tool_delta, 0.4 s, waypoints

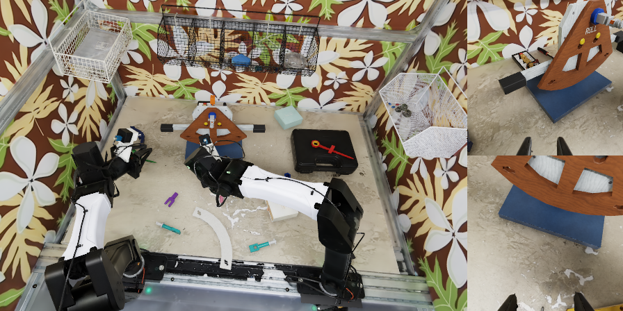R -45 709 452, -13 68 72, 94 -14 31, 46. L -259 672 484, 53 30 80, 83 2 -56, 23. Camera 876, 2 82 57, 100 -3 0

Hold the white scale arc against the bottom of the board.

R442488482511469492501 L457505460517485493500
